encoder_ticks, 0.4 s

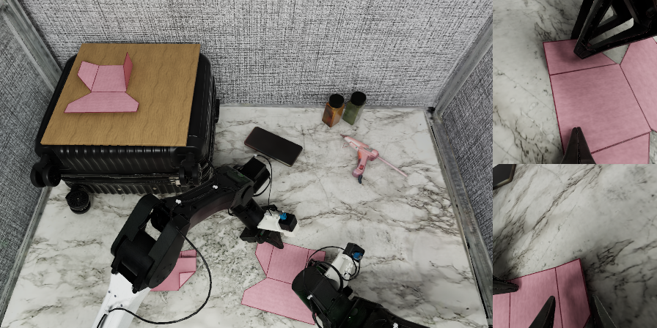R joints 49 75 18 2 32 75, 239 -165 24, 72 1 -69, -40 -81 -43, 34. L joints -37 140 105 -52 50 78, 298 -73 14, -43 -63 -65, -87 48 12, 0. Camera 2 -10 862, 53 2 -85, 2 -100 -1
2605,2906,2257,2074,2413,2901,34,1628,3640,3239,1458,2617,2934,0

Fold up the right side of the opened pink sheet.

2614,2923,2328,2051,2413,2910,34,1627,3640,3247,1446,2599,2931,0
